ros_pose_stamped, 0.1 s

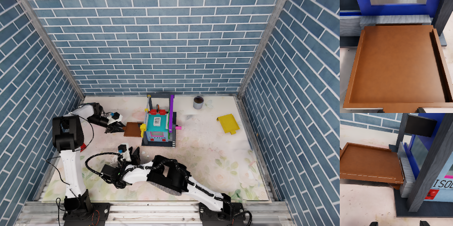R 282 116 68, 97 -18 -19, -13 -97 22, 39. L 426 210 53, -4 -84 -55, -100 5 0, 30. Camera -120 -86 875, 63 1 -78, 0 -100 -2
right_pose: {position: {x: 0.2822, y: 0.1161, z: 0.0676}, orientation: {x: 0.771, y: 0.017, z: 0.623, w: 0.128}}
right_gripper: {position: 0.0392}
left_pose: {position: {x: 0.4260, y: 0.2101, z: 0.0535}, orientation: {x: 0.607, y: -0.636, z: 0.329, w: 0.345}}
left_gripper: {position: 0.0298}

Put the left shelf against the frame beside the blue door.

right_pose: {position: {x: 0.2823, y: 0.1162, z: 0.0679}, orientation: {x: 0.771, y: 0.016, z: 0.623, w: 0.128}}
right_gripper: {position: 0.0398}
left_pose: {position: {x: 0.4258, y: 0.2101, z: 0.0542}, orientation: {x: 0.600, y: -0.630, z: 0.342, w: 0.356}}
left_gripper: {position: 0.0000}
